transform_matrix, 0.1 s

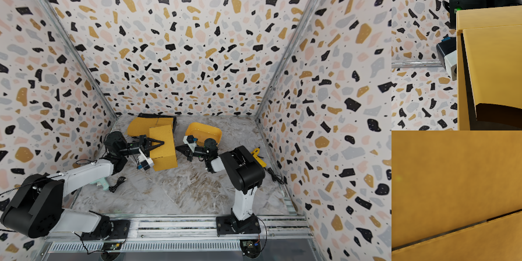R 336 -18 165, 22 98 -2, 97 -22 -4, 0. L 308 50 255, 19 -98 0, 0 0 -100, 2. Camera -62 -91 791, 64 -3 -77, -3 -100 2
right matrix: 0.041 0.975 0.219 0.336 0.008 -0.220 0.976 -0.018 0.999 -0.038 -0.017 0.165; gripper: 0.000
left matrix: -0.982 -0.001 0.189 0.308 -0.189 0.005 -0.982 0.050 0.000 -1.000 -0.005 0.255; gripper: 0.002

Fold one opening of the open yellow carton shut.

right matrix: 0.027 0.973 0.231 0.335 0.008 -0.231 0.973 -0.014 1.000 -0.024 -0.014 0.174
left matrix: -0.984 -0.007 0.180 0.307 -0.180 0.006 -0.984 0.048 0.005 -1.000 -0.008 0.254; gripper: 0.000
